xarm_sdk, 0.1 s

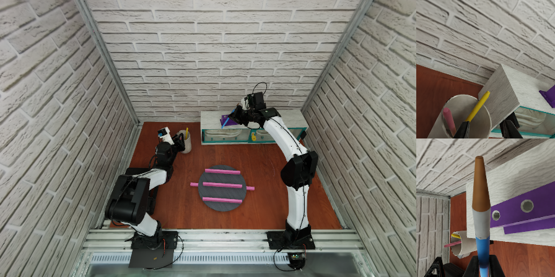R 533 -56 257, 56 58 -59, -2 -70 -71, 8. L 453 222 192, 98 -19 -11, -11 -86 49, 33. Camera -117 65 879, 63 0 -78, 0 -100 0
right.set_servo_cartesian([533.2, -56.3, 256.7, -129.8, -22.3, -26.0])
right.set_gripper_position(80)
left.set_servo_cartesian([452.9, 222.4, 191.5, 102.4, -59.9, 68.5])
left.set_gripper_position(323)

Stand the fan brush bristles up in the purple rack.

right.set_servo_cartesian([534.3, -55.9, 284.0, -129.5, -33.1, -24.7])
right.set_gripper_position(0)
left.set_servo_cartesian([456.8, 247.5, 174.8, 112.8, -64.0, 58.5])
left.set_gripper_position(331)
